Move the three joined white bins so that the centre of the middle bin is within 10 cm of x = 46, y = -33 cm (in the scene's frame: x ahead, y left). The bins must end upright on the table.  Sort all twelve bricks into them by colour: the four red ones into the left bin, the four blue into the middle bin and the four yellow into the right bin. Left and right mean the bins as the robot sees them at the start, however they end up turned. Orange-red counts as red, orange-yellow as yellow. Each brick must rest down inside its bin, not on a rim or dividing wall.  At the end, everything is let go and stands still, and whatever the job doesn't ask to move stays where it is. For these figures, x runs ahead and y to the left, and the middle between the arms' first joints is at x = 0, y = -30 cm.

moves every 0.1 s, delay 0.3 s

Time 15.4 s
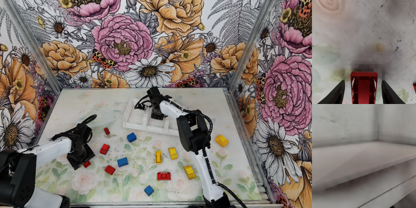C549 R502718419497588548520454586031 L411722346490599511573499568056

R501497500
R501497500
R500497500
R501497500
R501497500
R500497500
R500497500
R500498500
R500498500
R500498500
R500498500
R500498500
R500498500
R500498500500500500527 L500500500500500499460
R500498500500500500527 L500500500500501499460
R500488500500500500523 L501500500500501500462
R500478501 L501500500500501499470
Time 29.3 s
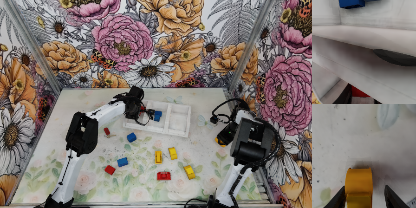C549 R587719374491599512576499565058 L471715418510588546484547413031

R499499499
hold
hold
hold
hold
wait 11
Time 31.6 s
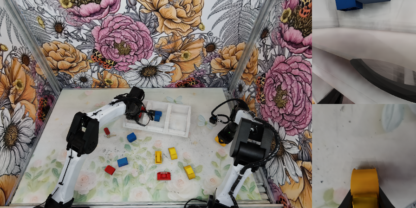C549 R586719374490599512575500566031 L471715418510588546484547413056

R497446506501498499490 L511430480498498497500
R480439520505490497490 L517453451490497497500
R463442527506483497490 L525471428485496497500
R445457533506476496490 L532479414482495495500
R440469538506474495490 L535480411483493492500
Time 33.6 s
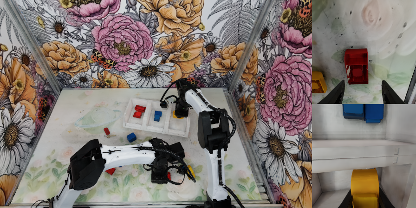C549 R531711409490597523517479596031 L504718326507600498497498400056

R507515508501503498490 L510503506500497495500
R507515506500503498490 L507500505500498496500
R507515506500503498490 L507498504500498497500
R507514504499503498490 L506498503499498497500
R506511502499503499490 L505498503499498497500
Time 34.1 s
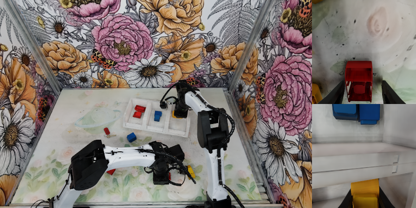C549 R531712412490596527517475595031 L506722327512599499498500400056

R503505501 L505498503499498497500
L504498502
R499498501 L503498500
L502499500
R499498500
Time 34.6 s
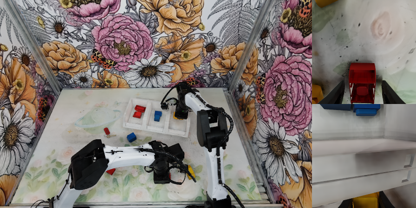C549 R533716413492596526520476595031 L507722328514599499500499400056

hold
hold
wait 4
R500499500500500500523 L500499500501500500460
R499499500500500500523 L500499500501500500460
R499498500500500500520 L500499500501500500462
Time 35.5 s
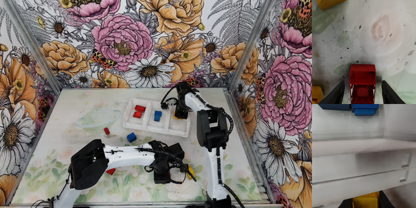C549 R533716413492596526520476595031 L508722328515599499500499400056

L500499500500500500470
L500490500501500500470
R500498501 L500481501501500500470
R500498502 L495463511502501501490
L490448522505502501490
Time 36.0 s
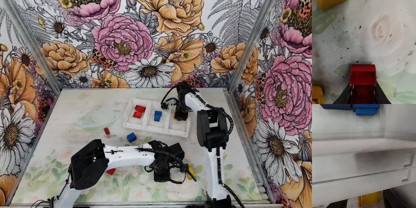C549 R533716412492596526520476595053 L508722328515599499500499400030

L477442543509503502490
L465442558512505503490
R500495499 L457448568514507504490
R500489499 L456454572516510505490
R500477497500501500500 L456461572516512506490
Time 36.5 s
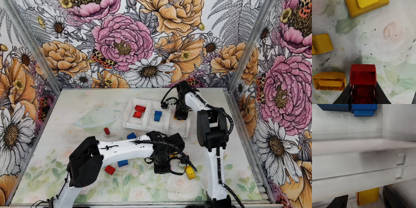C549 R533715413492596526520476595053 L506709339515599503501503400030

R500466496500503501500 L458465571517513507490
R497460483498512503500 L460468573517513507490
R495456471497520505500 L460473574517513508490
R493459456495530506500 L460482575514512508490
R489465446494537508500 L460492575511511509490
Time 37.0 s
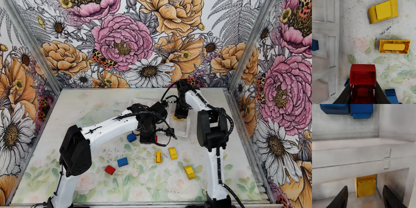C549 R533710412492597525524478594053 L489695371512597522495522403030

R488479440492542508500 L462504571507509508490
R489490440492545508500 L464511566504508507490
R490496441492548507500 L475528546501507506490
R491498443493549507500 L485542528500506504490
R490499444495548506500 L495550509499506503490
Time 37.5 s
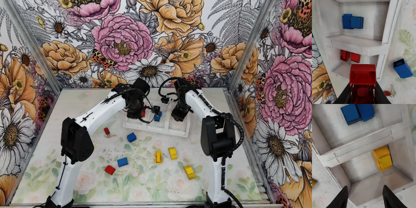C549 R528699394494598520562488578053 L474690403509593536488537408030

R491500444496547506500 L505552503500506501490
R490508444498536504500 L509539504502504499490
R490515446500526503500 L512527507504503497490
R492525458502516502500 L512514507504503497490
R493531471504510501500 L510509504503503498490
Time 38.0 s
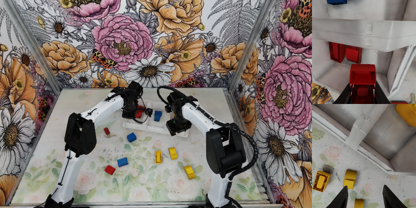C549 R523701370496599511593500535053 L467709409504595532484532407030

R496532490505507501500 L508506501501503499490
R497530501506504501500 L507506498500503499490
R497524509507503502500 L506507497499503500490
R498524510506501501500 L506507496499503500490
R499522508504500500500 L505506496
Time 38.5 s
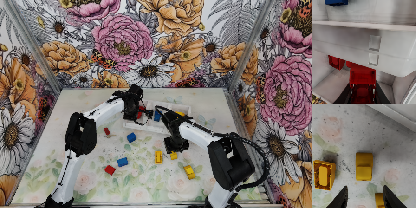C549 R521713355497600509597500523053 L468711411506593536485536408030

R500520506 L503505497
R501513504 L501503499
R502509502
R503506500
R504506499
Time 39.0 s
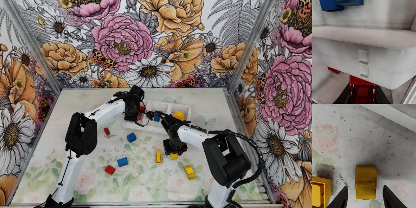C549 R520720358496599513598502522053 L470713410508593535482536408030

R505506498
R505506497
R504505497
R502502499
hold
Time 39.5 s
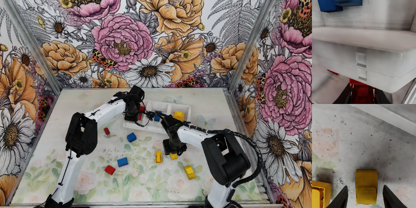C549 R520721359496599514598501522053 L470713410508593535482536408030

hold
hold
hold
hold
R500500499499500500460 L500500500500500500528
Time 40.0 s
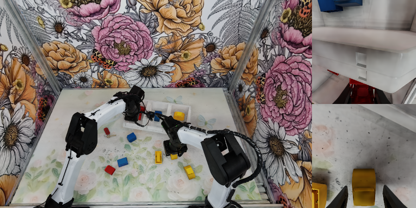C549 R520721359497599515598500522053 L470713410508593535482536408030

R500500499499500500460 L500500500500500500528
R500500499499500500466 L500491499500500500524
R500500499499500500471 L500482499
R500491499499500500471 L497468491498501500500
R500482499499500500471 L494455484497503500500
R501462507499493500490 L486458460493506501500
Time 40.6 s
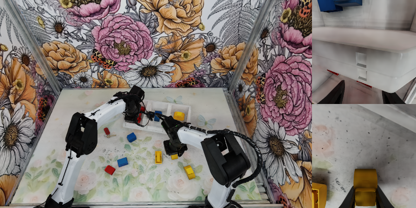C549 R520721359497599514598500522030 L470713410507594534482535408056

R501444516500485500490 L479459439489510500500
R503434532501468501490 L473465423487513499500
R508436539499455500490 L473473419486514498500
R513450541497442499490 L474487418486515498500
R513467539494434497490 L474497419485516497500
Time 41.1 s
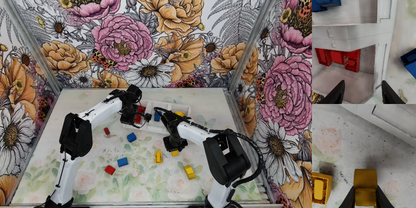C549 R521709364497599514595498533030 L464705395507597522475523406056

R513480536493430498490 L474501419485516496500
R511482537494429499490 L475501420486515495500
R510492537496444502490 L475503422490512495500
R508503535496460502490 L475506423494509495500
R505528519495476502490 L481514437498505496500
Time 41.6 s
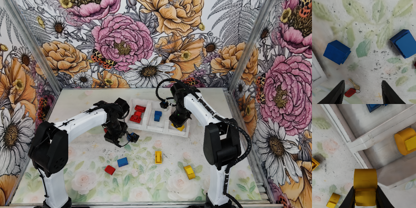C549 R527694387492599509551496586030 L452707362509600499458503409056

R501547507495486503490 L487520452501503496500
R498553497496492503490 L498524476502502496500
R495551501499495504490 L503525493503501496500
R493540506502497504490 L508519506504500496500
R492531508503498505490 L508517507503500496500
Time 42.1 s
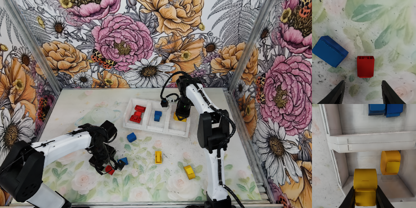C549 R532705396491600501522500598030 L441716336509599490452495413056

R493517507503499505490 L506511503501500497500
R493508506502499505490 L504504500
R494503504501499504490 L503499499
R495502501500499504490 L501498497
R495502499499500504490 L501498496
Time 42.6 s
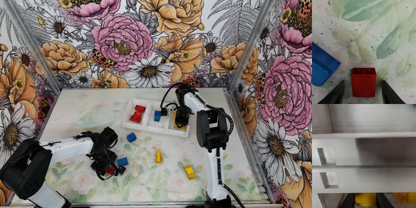C549 R532717397491600503520499598030 L443723338512599493452500412056

R496502498499500503490 L500498495
R496502498499500503490 L500498495
R497502498 L499499496
R498501498 L499498496
L499498497
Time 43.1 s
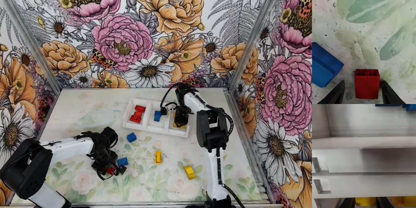C549 R531717398488599504520498598030 L444723338513599493452501412056

L499498498
L500498500
hold
hold
hold
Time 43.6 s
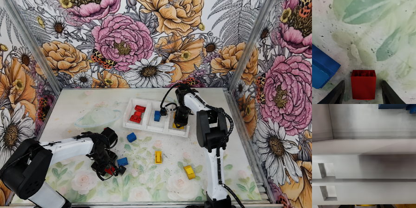C549 R530718397487599503520499598030 L443722337513599492452499412056

hold
R501499500500500500529 L500499501501500500460
R501499500500500500529 L500499500501500500460
R501489500500500500524 L500500500500500500462
R500479500 L500501500500500500470
R497460495500506499500 L500492500500500501470
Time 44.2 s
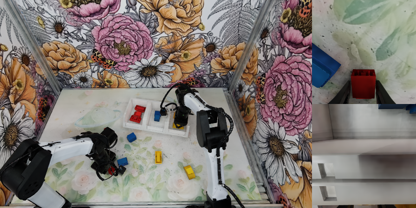C549 R530718397487599503520499598057 L443722337513599493452500412031

R493443491501512499500 L500484500500500501470
R485443474501530498500 L502466507501499500490
R475445458501546498500 L506451516503497499490
R469458446502559497500 L513447537507494497490
R469474444502568498500 L517452551508491496490
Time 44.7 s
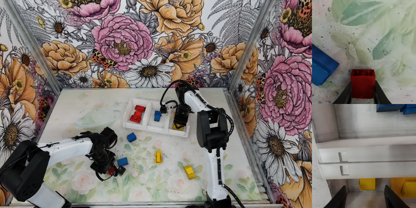C549 R529710395488599502530502596058 L443719337513599492451499413031

R472489448503573498500 L520465564509488495490
R473495454506577499500 L521477572508485495490
R470502454509571500500 L523487576509485494490
R467505452511565501500 L526489581510484493490
R471518459511547502500 L528490586512484491490
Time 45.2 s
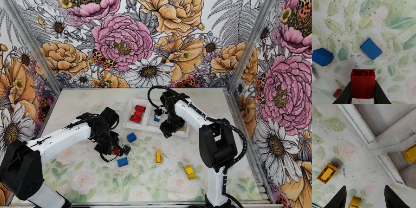C549 R514702368495600503584503553058 L453700357521598506459514410031

R475528472511532503500 L529491590514484490490
R485531493510520503500 L528495591513486490490
R491529509510514503500 L528498592511488491490
R492521519510509503500 L527509586508491494490
R495520519509505502500 L524519578505494496490
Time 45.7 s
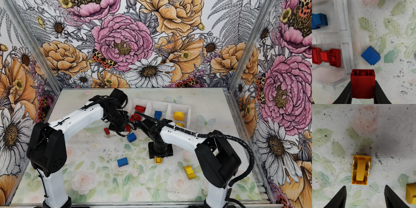C549 R503714346502600506600498508058 L464696387528594521477528407031

R497511516508503500500 L514533552502496498490
R499503514507503500500 L505542531500497500490
R499498513506502500500 L497541514
R500497511506502499500 L498534513
R501497510505502499500 L498525513502498499490
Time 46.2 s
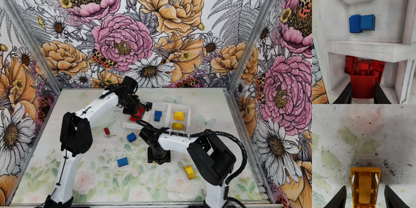C549 R501722348499600510600501502058 L474704412531591528484534408031

R502497509505502498500 L498517513502498498490
R502498508504501499500 L498511513503498498490
R501498506503501499500 L498510512502498499490
R500498504 L497509511502498499490
R500498502 L498507511502498499490
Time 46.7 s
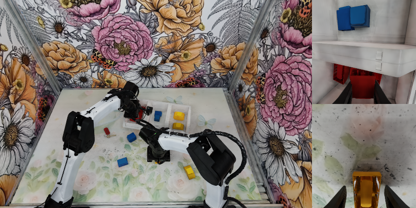C549 R501722350500599513600500501058 L474710412531591528484534407031

R499499501 L498507510
R499499501 L498506507
R499499501 L500503504
R499499501 L501498502
R499499501 L501496501
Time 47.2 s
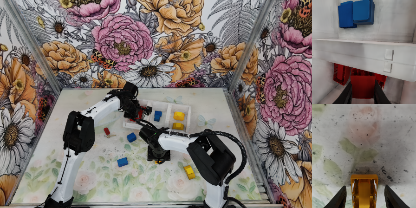C549 R502722351501599514600499500058 L473713414531590529485535407031

R498499501 L501497501
R498499501 L501497501
L501497501
L501497500
hold
hold
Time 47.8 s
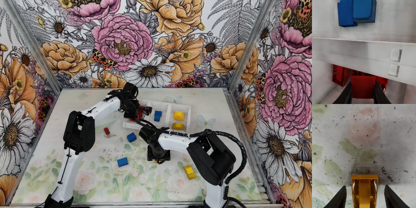C549 R502721351500599515600500500058 L474713415531590530486536408031

hold
R500500499500500500460 L500500499500500500528
R500500499499500500460 L500500499500500500528
R500500499499500500462 L499490499499499500524
R501500499499500500471 L499479498
R501490498499500500471 L497464487496491496500
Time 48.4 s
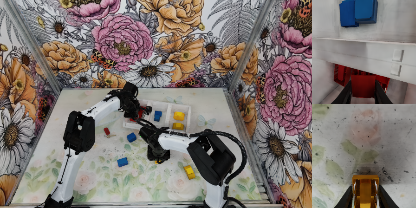C549 R501721351500599515600500500030 L474713415531590530486536408056

R501481498499500500471 L495455474491483493500
R504460505499492500490 L489462451483467488500
R508442512499485500490 L487465436478455483500
R518436527499467500490 L487483424476450481500
R527440535497451499490 L492497426478449480500
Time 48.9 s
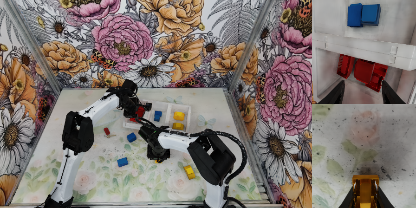C549 R501718352501599513600499501030 L472705411531591529501530404057

R535457539496438497490 L496520441486463484500
R536470538494429496490 L499535458493477489500
R533484537494423495490 L504536484500488492500
R530491536494420496490 L508532501503494493500
R531495541495427499490 L511519511506497494500
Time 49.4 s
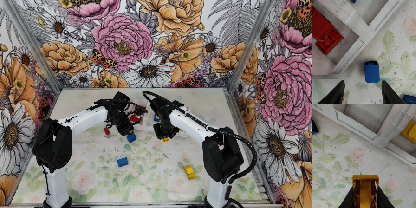C549 R512695372494599516589498545031 L464709380530593519552500415057

R533498547497435501490 L510519511505499495500
R527516538497454502490 L506516505502500498500
R520533524495470502490 L503512500
R507548503494481501490 L502507498
R494553498496487503490 L502505497
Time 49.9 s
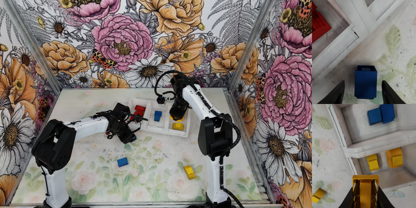C549 R529693397490599510536494593031 L465718381534591523557500418057

R490546495498492503490 L501505496
R489537499500495504490 L500506495
R489522502501496504490 L500505495
R489513500501497504490 L501504496
R490508498500497503490 L501502498
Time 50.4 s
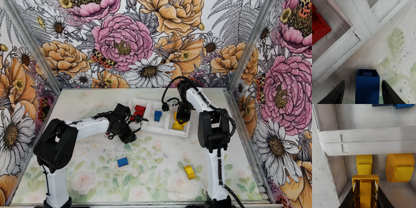C549 R533710397491600502523500597030 L466719381534591524558500418057

R491507494498497503490
R491506493498497503490
R491506492497497503490
R492505493497498502490
R495502496
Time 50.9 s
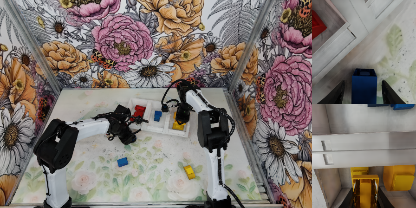C549 R532713399490599505522497598031 L466720380534591524557500418057

R498502497
R500502498
R501501498
R502501498
hold
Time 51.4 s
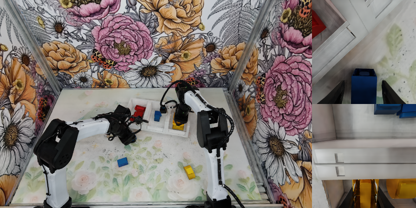C549 R530713398487599504520499598031 L466720380534591523557500418057

hold
hold
hold
hold
R501499501501500500529 L500500500500500500460
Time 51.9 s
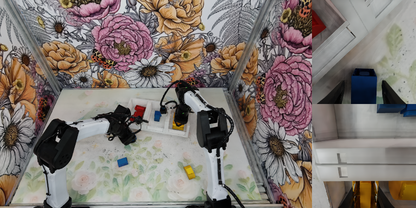C549 R530714397487599502520500598031 L466720380534591523557500418057

R501499501501500500529 L500500500500500500460
R501490501501500500524 L500500500500500500461
R500481501 L500499500500500500470
R500462498501502500500 L500491500500500500470
R501445497502503500500 L500482500500500500469
R505444477501515500500 L501462500
